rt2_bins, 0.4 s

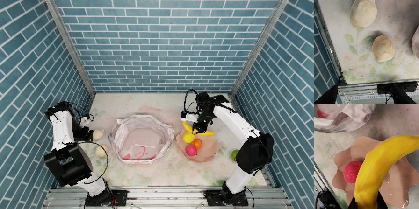R 296 -160 163, -5 25 -97, 90 -42 -15, 23. L 239 440 168, -2 -1 -100, -11 -99 1, 86. Camera -125 53 886, 65 0 -76, 0 -100 0

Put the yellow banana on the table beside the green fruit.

0 137 38 109 131 134 74 212 128 128 128 128 128 128 23
